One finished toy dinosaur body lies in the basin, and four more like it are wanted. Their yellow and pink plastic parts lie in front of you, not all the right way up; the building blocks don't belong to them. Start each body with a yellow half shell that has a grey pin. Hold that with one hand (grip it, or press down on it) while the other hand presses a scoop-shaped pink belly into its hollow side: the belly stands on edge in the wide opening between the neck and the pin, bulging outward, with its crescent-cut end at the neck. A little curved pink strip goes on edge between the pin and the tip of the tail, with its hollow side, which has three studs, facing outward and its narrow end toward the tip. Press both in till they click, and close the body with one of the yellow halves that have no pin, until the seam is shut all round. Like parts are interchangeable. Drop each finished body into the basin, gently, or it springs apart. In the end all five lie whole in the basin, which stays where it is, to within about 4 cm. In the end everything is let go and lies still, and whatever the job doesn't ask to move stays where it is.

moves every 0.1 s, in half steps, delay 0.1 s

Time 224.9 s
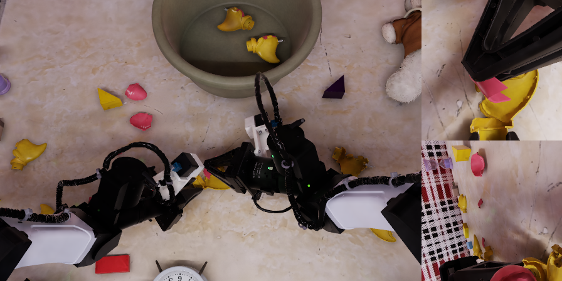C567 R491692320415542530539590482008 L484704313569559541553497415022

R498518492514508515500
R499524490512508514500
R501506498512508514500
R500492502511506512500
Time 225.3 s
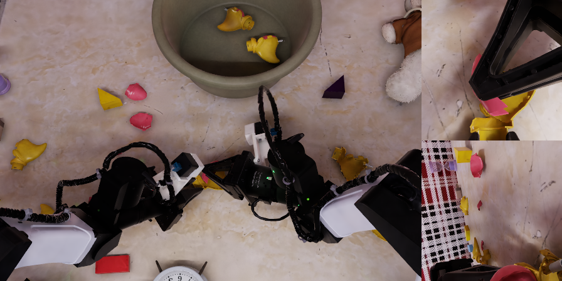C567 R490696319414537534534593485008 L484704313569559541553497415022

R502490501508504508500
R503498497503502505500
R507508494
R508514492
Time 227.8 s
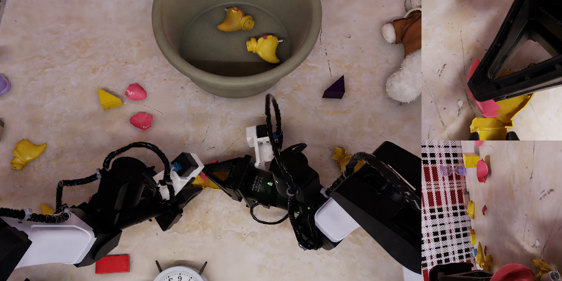C567 R490698320413530538528595490007 L484704313569560541553497415022

R526586479473502474500
R534606473465502468500
R532604471465502468500
R527582475473500474500
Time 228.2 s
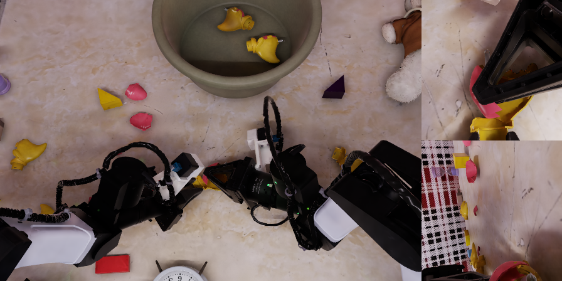C567 R491700319414533538531594487007 L485704313570559540552496415022

R527580477473500474500
R527578477473500474500
R527578475473500476500
R527578477473500476500
R527578477473500476500
R527578477473500476500
R516552483482500484500
R509524494492500492500
R505514497495500495500
R502504500500500498500
R502504500
R502506500
R502506500
R502506500
R502506500
R502506500
R502506500
R502504500
R502504500
R502506500
R501504498
R502504500
R502504500
R502504500
R502504500
R502504500
R502504500
R502504500
R502504500
R501504498
R500504498
R500504498
R501504498
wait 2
R502504500498500500514
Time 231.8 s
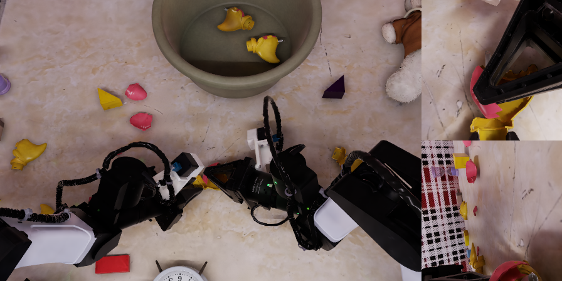C567 R491701319414534538531594487007 L485704313569559541553497415022

R502504500498500500509
R500500500
R498494500
R498494500
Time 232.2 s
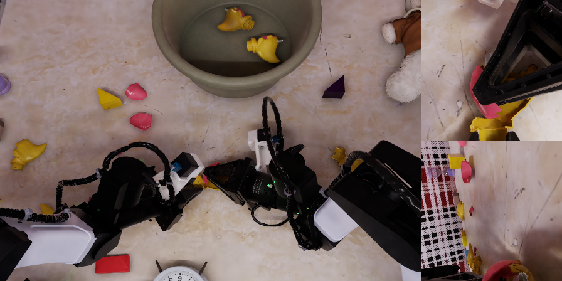C567 R491702319414535538532594486017 L485704313569559541553497415022

R499496502
R498496500
R522494474493494496500
R545494448483486492500
R587490453485494483500
R616490477492502477500 L495502505
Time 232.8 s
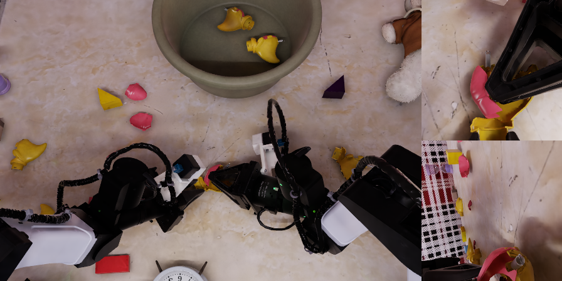C567 R496701315415539535535592482017 L485704312570559540551497414022

R597482498510504475500 L497502503
R568482501521498470500
R544486495526490465500
R543490498527488460500 L501502496
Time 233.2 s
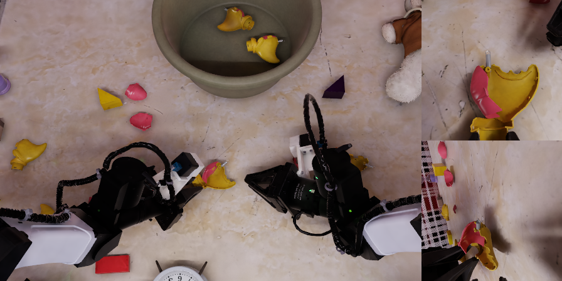C567 R511699314421549538545587481016 L484704313569559542553498415022

R546492503529488458500 L501502496
R549492508530488455500 L501502496
R550490510531486453500 L503502495
R547484513533484452500 L503502495
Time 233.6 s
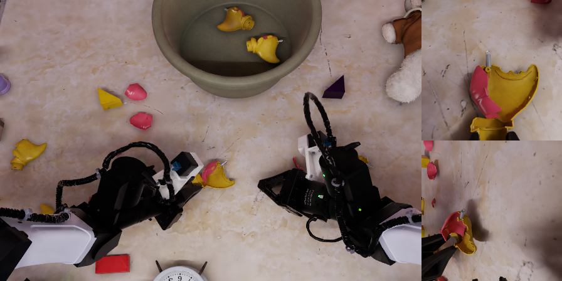C567 R518699312430560538562578492016 L484704314569559542554498416022

R548480517533480450500 L503502495
R548480519532478447500 L503502495
R552480518531474443500 L503502495
R553480515530470439500 L503502495
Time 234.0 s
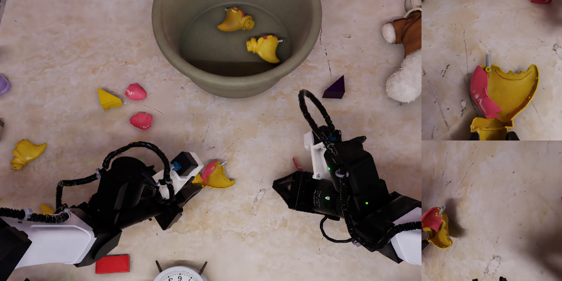C567 R525698312441571539579561507016 L484704313569559542554498416022

R557480514529466435500 L501502496
R562482515526460432500 L501502496
R553472530530454433500
R542462543535450435500
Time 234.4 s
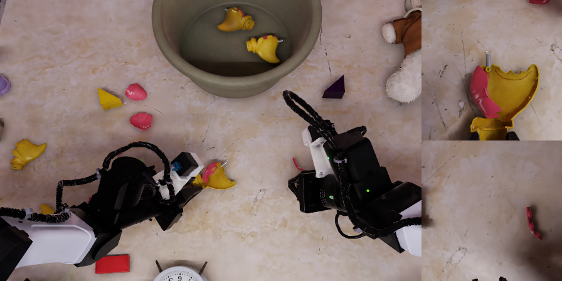C567 R532698313458582538590534526016 L484704313569559541553497415022

R530470552534450446500
R522488554530454453500
R521510534516468467500
R516516515507480480500
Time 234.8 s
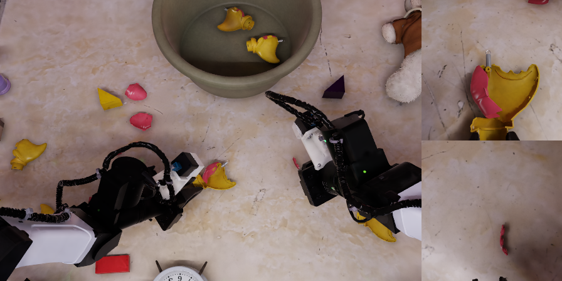C567 R536697318471587539587507549016 L484704313569559541553497415022

R507500513508488490500
R503492514509494496500
R501490514508496498500
R499490513508498498500
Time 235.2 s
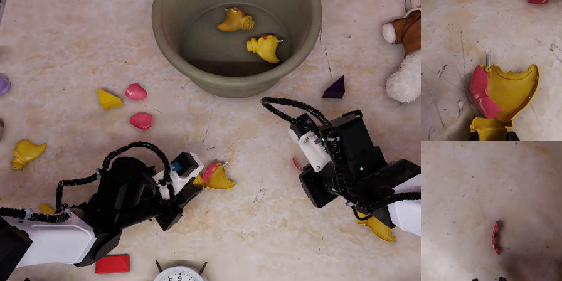C567 R538699318473589538584502555016 L484704313569559541553497415022

R499490513508498498500
R499488513506500499500
R499488513506500500500
R497488511
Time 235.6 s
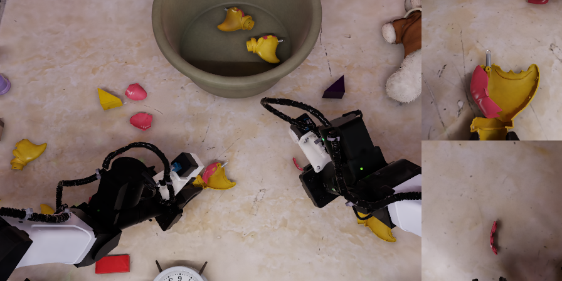C567 R538699318474589538583500555016 L484704313569559541553497415022

R497488511
R497490511
R496490509
R496490509
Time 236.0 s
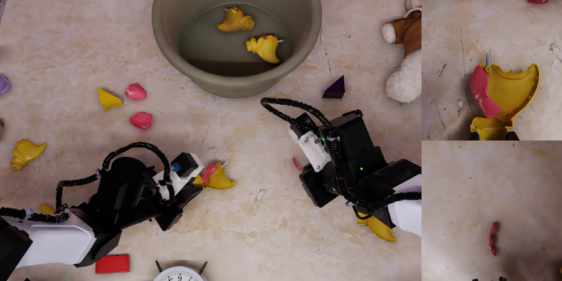C567 R538699319474588539583500556016 L484704313569559541553497415022

R498492507
R497492505
R500496502
hold
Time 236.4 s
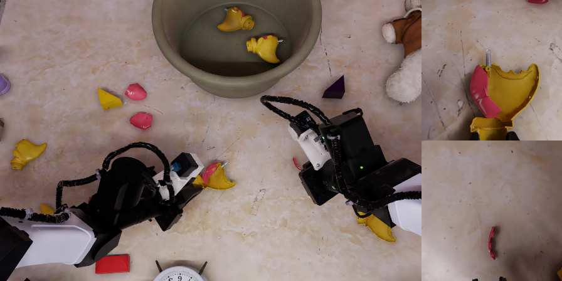C567 R538698319474588540583499555016 L484704313569559541553497415022

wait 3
R493512512500498500504 L502496500505500511500
R486528526 L504494499512502522500
R485540529 L502494501516502531500
R485546524 L501494506520504538500
R488538517 L501494510520502540500
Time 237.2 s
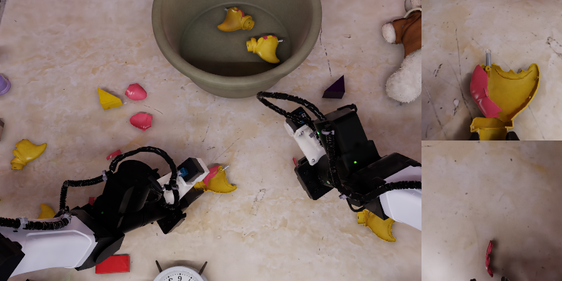C567 R536701323474588540583499555019 L485703312565563542551505414022

R487532516 L499498511523502542500
R491526513 L495498512516500531500
R492522508 L491498513511498520500
R493518504 L490498511507496513500
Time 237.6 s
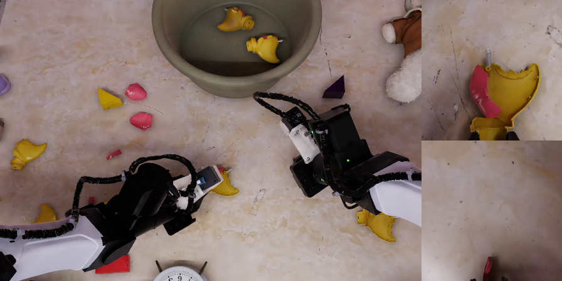C567 R535705325474588541583499555019 L486703311556569546546520413022

R494514501 L490498511504496509500
R497514497 L490498511504494507500
R497514497 L490498511504494507500
R499516494 L494498508503496505500
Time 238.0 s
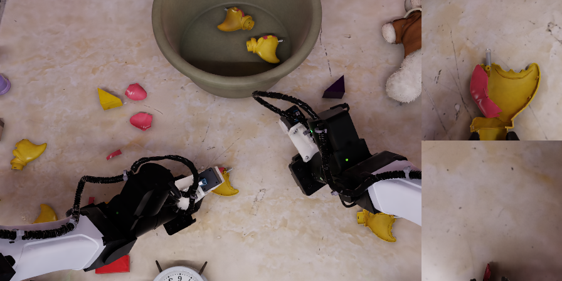C567 R535705326473587542583499555019 L486703312555570546545522413022

R499516494 L496496507
R499514494 L500494506
R499508496 L501496504
R500504498 L502494501
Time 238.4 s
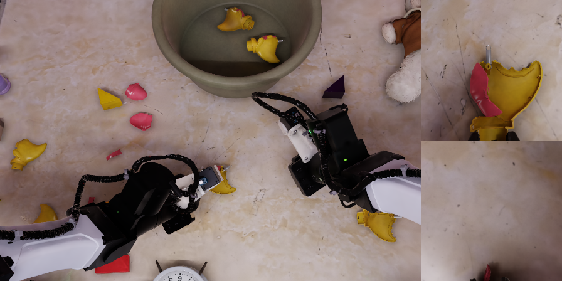C567 R535707326474588540583499556019 L485704312552571548546524414022

L504494501
L504494501
L506496500
L506494500
L506494500
L504496501
L504496501
L504496501
L505496503
L505496503
L504496501
L504496501
L504496501
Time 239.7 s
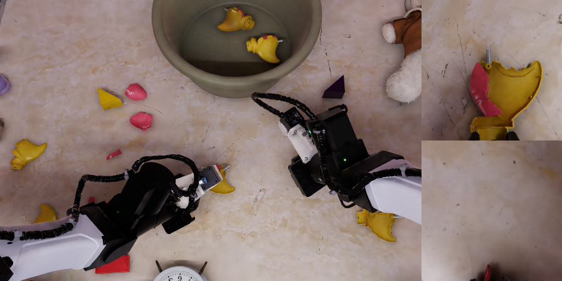C567 R535707326474588540583499556019 L485703312551571548546525415022

L502496501
hold
R500500500500498500495
R502500500500498500495
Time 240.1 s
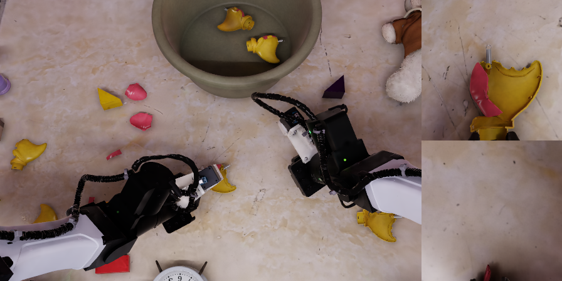C567 R535707326474588540583499556019 L485703313552570549546525415022

R500500500500498500491
R500500498500498500492
R500500498500498500494
R500500498500498500495
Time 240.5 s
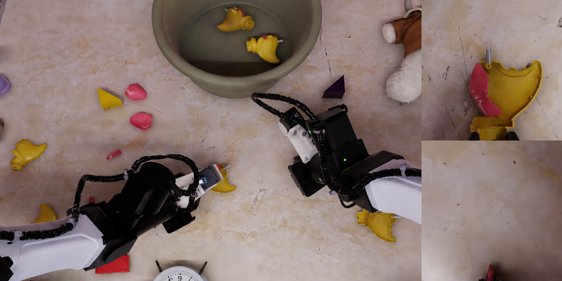C567 R535707326474588540583499556006 L485703313552570549546525415022

R500500498500500500495
hold
hold
hold
R502500500500500500505
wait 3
R511490487493504496500
R522478474487506489500
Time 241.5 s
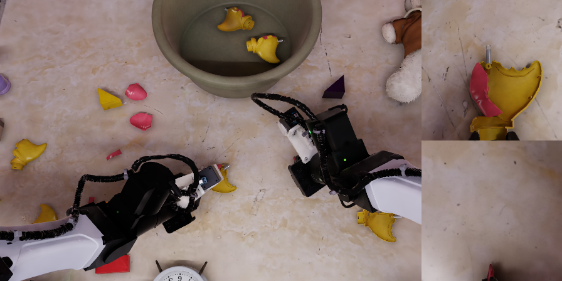C567 R535707326474588540583499556003 L485703313552570548546525415022

R501438471497510495500
R476398477511514503500
R441382478524514515500
R421386474530516519500
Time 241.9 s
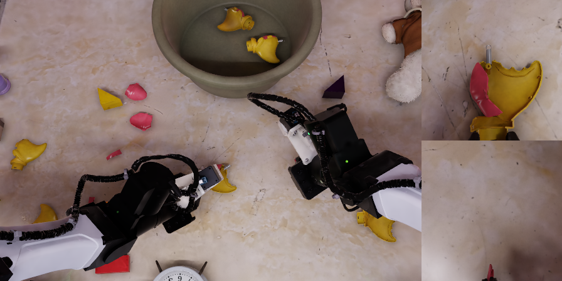C567 R532697322474587542584498555003 L485703313552570548546525415022

R404406473527516526500
R389414476527516532500
R385442484523514535500
R382464489519510536500
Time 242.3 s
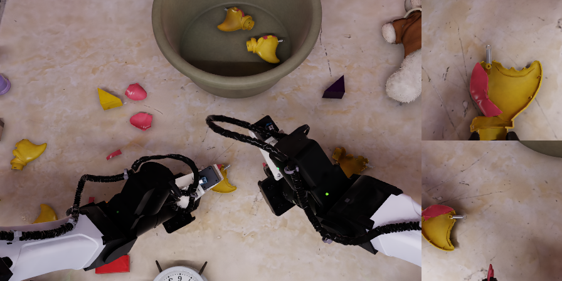C567 R515685314464578552583501556003 L485703313552570548546525415022

R412512504510512524500
R440548517503512512500
R471558526501512504500
R487558524500510498500
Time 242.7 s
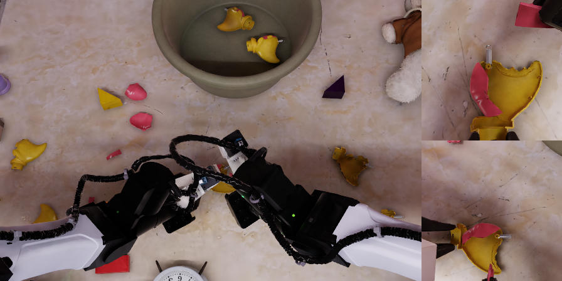C567 R503690312459574553583506555003 L485703313552570548546525415022

R495536520502508500500
R502524516502508500500
R501508514504506501500
R502504510504506501500
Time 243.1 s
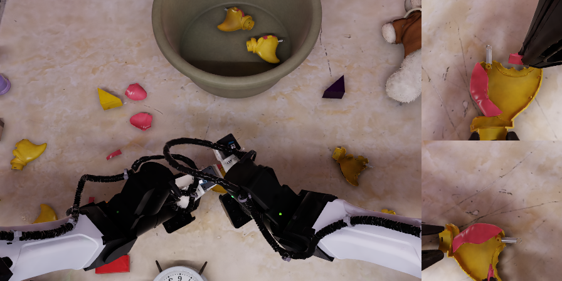C567 R501697313461576552584505554003 L485703313552570548546525415022

R504504507504506499500
R506504507502506500500
R508504506502506500500
R508504508502506500500
R505504505
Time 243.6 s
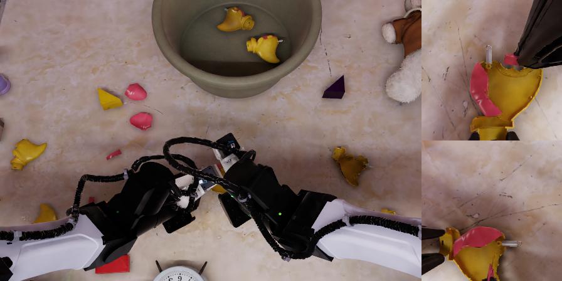C567 R501697314461575553584505554003 L485703313552570548546525415022

R505504503
R502504501
hold
hold
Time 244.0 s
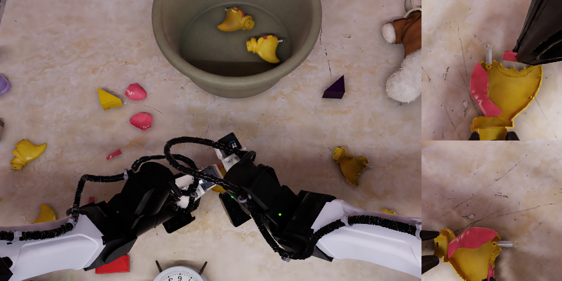C567 R501698314462575554585505552003 L485703313552570548546525415022

hold
hold
R500504502499510502500
R501506504496522507500
R501508504497520505500
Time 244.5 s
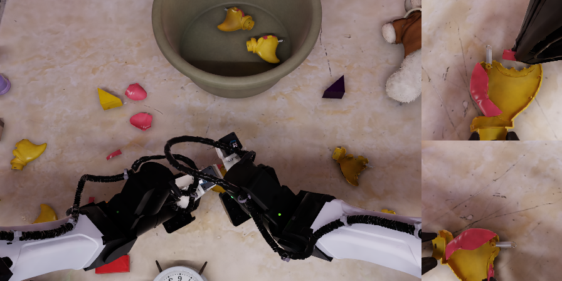C567 R502698315463575555586505550003 L485703313552570548546525415022

R497504505499514504500
R492500502501506504500
R490500502
R490500502
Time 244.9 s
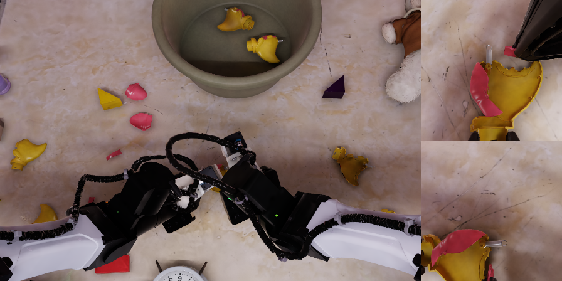C567 R503700315467575557590507543003 L485703313552570548546525415022

R492504502
R494506501
R494510501
R496514501
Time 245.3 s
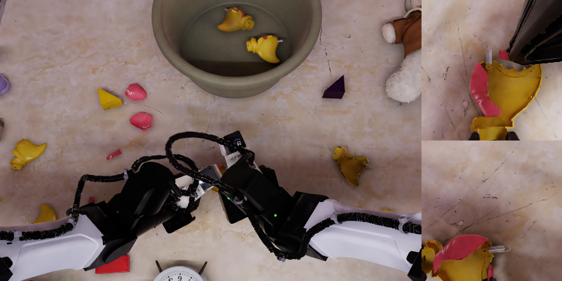C567 R502700316466574558590508543003 L485703313552570548546525415022

R498518500
R500520500
R500520500
R507524494494498493500
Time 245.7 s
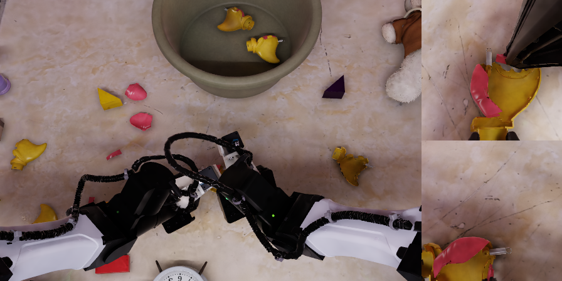C567 R501702317465574558590509543003 L485703313552571549546525415022

R515530486491498490500
R520536481488498486500
R527538477485498483500
R527538477487498483500
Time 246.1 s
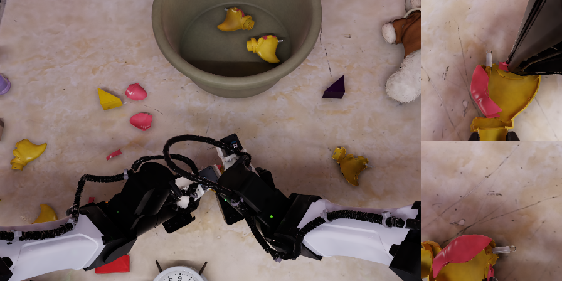C567 R500703316465574557590509544003 L485703313552570548546525415022

R525536477488498484500
R525536477488498484500
R528536479488498484500
R527536477487498483500
R527536477487498483500
R525536477488498484500
R526532481488498484500
R523526484490496486500 L497500503
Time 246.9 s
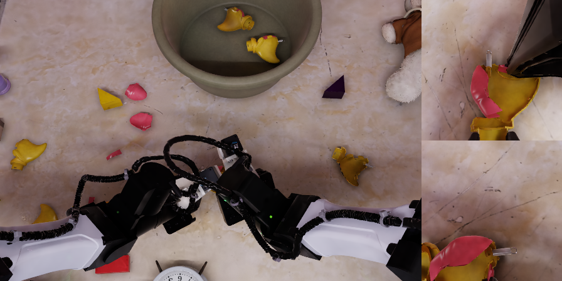C567 R501705315466576556590509543003 L486703312554570547545524414022

R519518485495496487500 L495502505
R519518485495496487500 L495500505
R519518485495496487500 L495500505
R519518487495496487500 L495500505
R519518487495496487500 L495502505
R519518487495496487500 L495500505
R519518487495496487500 L495500505
R519518487495496487500 L495500505
R519518487495496487500 L497500505
R519518487495496487500 L495500505
R519518487495496487500 L497500505
R519520485493496487500 L497500505
R519518485495496487500 L497500505
R519518485495496487500 L497500505
R519520487493496487500 L497500503
R519518487495496487500 L497500503
R512512491496498493500 L497500503
R505504495499498496500 L497502503
R503502497500500498500 L497500503
R500500500 L497500503
L497500503
L497500503
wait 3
R502500500500500500514 L499500502500498500514
R502500500500500500507 L499500502500498500514
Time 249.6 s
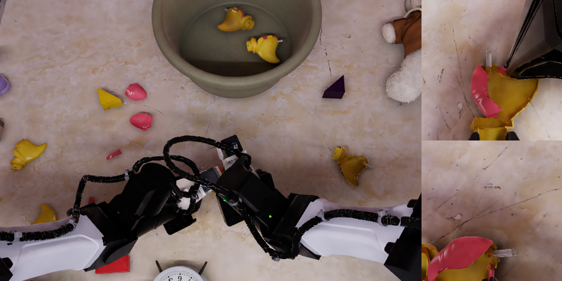C567 R501705315466576555590509543005 L486703312553570548545524414024

L503500497498500499509
R493492504503500505500 L516500483495508495500
R493492504503500505500 L522500480492512494500
R495492503 L522500480492512494500
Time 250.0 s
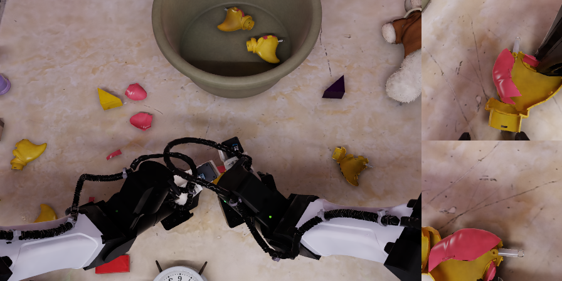C567 R502706315468578554590507543010 L483703315548570552549528417035

R495492503 L518502483495510495500
R517484485499502496500 L487508464485506506500
R539474467493502489500 L457516445476500518500
R565462438491500490500 L447506443469490518500
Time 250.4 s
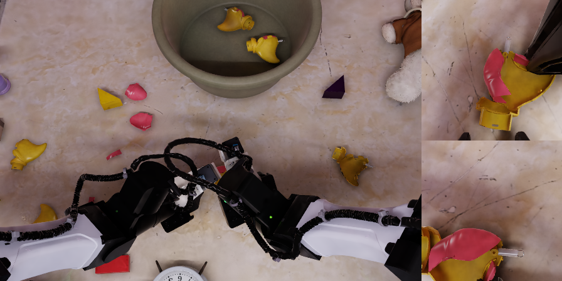C567 R503706314469579553590506542010 L483703313550572549547525415035

R576452417490496494500 L446502448467482515500
R569450413486490501500 L446506456462472514500
R554450418480486509500 L445502460462466512500
R532454440473484515500 L441500461461460510500
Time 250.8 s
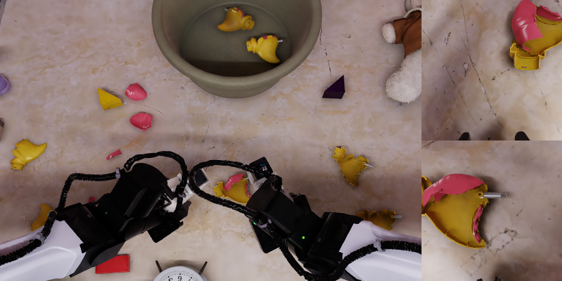C567 R518703300475585546589502545010 L478700307544579542553515417035

R520458456467482517500 L437500462461456510500
R511458477466480519500 L432500459459452510500
R499454486465478523500 L428500460457448511500
R485444498469476531500 L422498460456442513500
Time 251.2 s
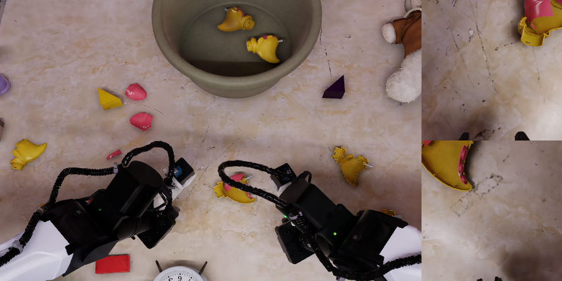C567 R527701293473592527587512547010 L472697302536586535568501426035

R476438504472476538500 L419498458454438514500
R475442508473476542500 L416498453452432514500
R476448512474476544500 L413498450452428514500
R474450519475478550500 L408498447450422515500
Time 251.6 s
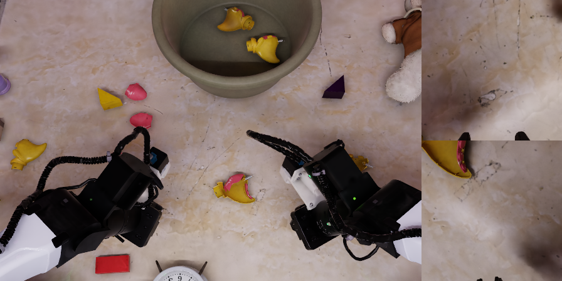C567 R530697293462592508583530547010 L463695298524593526587492451035

R471450526481480554500 L408496445448418515500
R470448536487484561500 L416498461453412512500
R469448547491488564500 L424498476459408510500
R467452564501492568500 L428522483464414511500
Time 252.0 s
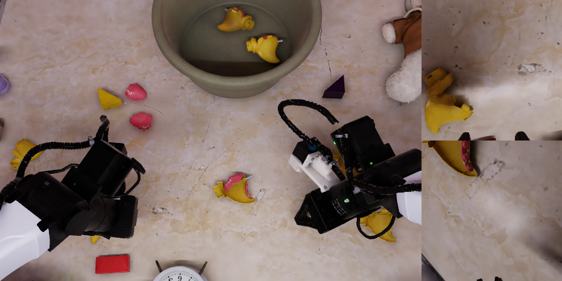C567 R532696296446583491575553540010 L452692295513598515599488492035

R466454579507496570500 L430540485468420510500
R471474588511500559500 L443546471472446511500
R473490596514504548500 L459546459474470513500
R466496579513502534500 L475534459480488509500
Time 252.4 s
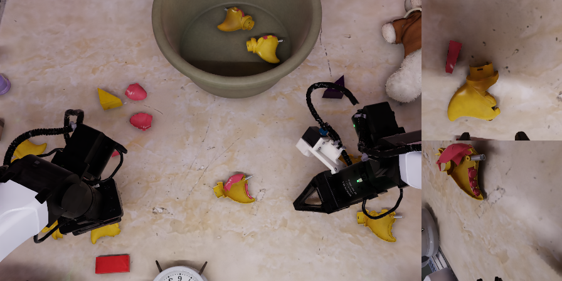C567 R531698303428568486561572532010 L444696296507600507595491530035

R461498557508498525500 L482524469485494508500
R466484546511498520500 L483516475489496507500
R473474540513500517500 L484516477489498507500
R475468533514500515500 L483516475489498507500
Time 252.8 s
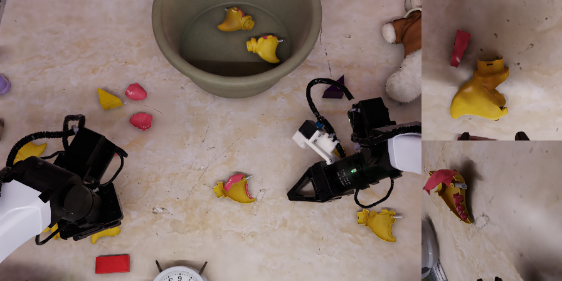C567 R530703308424563485557577529010 L444697294506600504594493533035

R477466533514500515500 L483516475489498507500
R479468530514500515500 L484512479489498507500
R479468530514498515500 L488506486493498506500
R482472527513498511500 L491502490495500505500
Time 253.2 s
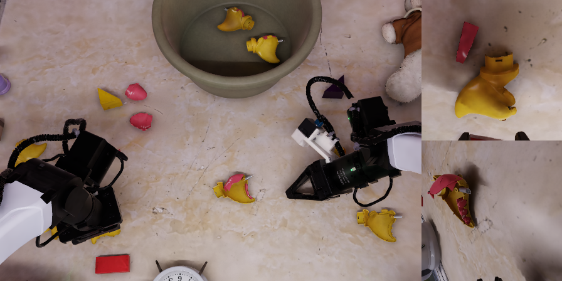C567 R529702309422561486556578530010 L443699292505600501594495534035

R488478517510500508500 L492500492
R494488508505500505500 L495500495
R499492502 L495500497
R500496500
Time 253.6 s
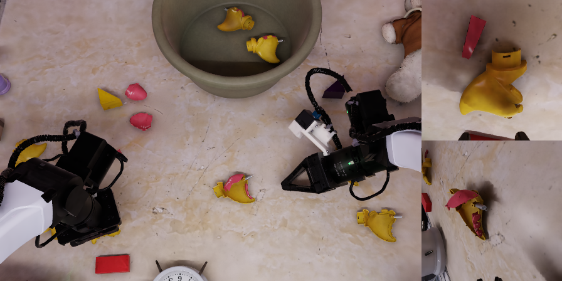C567 R527699312420558488552579533010 L442699291504600499594497534035

hold
hold
hold
hold
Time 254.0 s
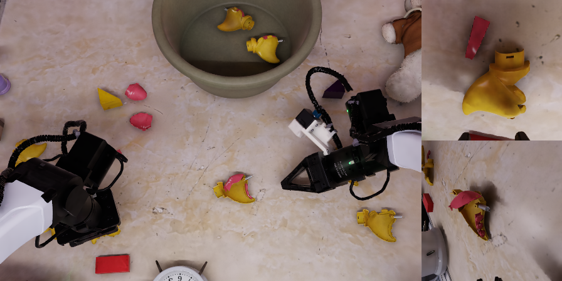C567 R527699312419558488552579533010 L442699291503600499594498534035

hold
L500502500500500498538
L500502500500500498538
L500516500500500498520
